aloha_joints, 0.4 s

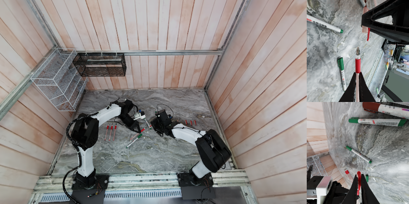R joints 34 89 48 -6 -5 88, 327 -65 85, 51 45 -73, -59 -43 -68, 9. L joints -27 117 88 -64 43 18, 277 31 83, -36 -58 -73, -56 -49 67, 8. Camera -122 -56 889, 63 -2 -78, -3 -100 0
[-0.473, 2.051, 1.534, -1.113, 0.757, 0.310, 0.08, 0.592, 1.560, 0.841, -0.100, -0.086, 1.537, 0.09]

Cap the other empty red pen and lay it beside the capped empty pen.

[-0.472, 2.054, 1.549, -1.128, 0.809, 0.326, 0.00, 0.592, 1.554, 0.838, -0.082, -0.081, 1.542, 0.00]
